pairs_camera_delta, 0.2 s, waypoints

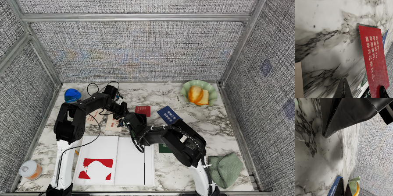R -34 103 982, 5 -38 92, -1 -92 -38, 1. L -105 106 1035, 70 43 57, 70 -56 -44, 0. Camera 888, 0 -64 -77

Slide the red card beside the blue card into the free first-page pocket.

R: position x=+3 y=-12 z=-12 rotation rx=+2.0 ry=+0.2 rz=+1.1 grip=-1 | L: position x=+2 y=-26 z=-18 rotation rx=+4.1 ry=+2.8 rz=-1.5
